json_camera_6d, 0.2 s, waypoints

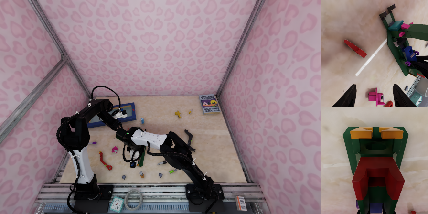R -143 280 866, 1 55 83, -100 -6 6, 18. L -274 158 914, 50 70 52, 64 11 -76, 56. Camera 884, -2 -64 -77
{"right": {"position": [-0.143, 0.280, 0.866], "rotation": [-0.079, 0.831, -0.550, -0.997, -0.058, 0.055], "gripper": 0.018}, "left": {"position": [-0.274, 0.158, 0.914], "rotation": [0.590, -0.707, 0.390, 0.637, 0.111, -0.763], "gripper": 0.056}}

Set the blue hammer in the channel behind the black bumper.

{"right": {"position": [-0.142, 0.285, 0.873], "rotation": [-0.087, 0.829, -0.552, -0.996, -0.062, 0.063], "gripper": 0.000}, "left": {"position": [-0.274, 0.157, 0.914], "rotation": [0.590, -0.707, 0.389, 0.637, 0.111, -0.763], "gripper": 0.055}}
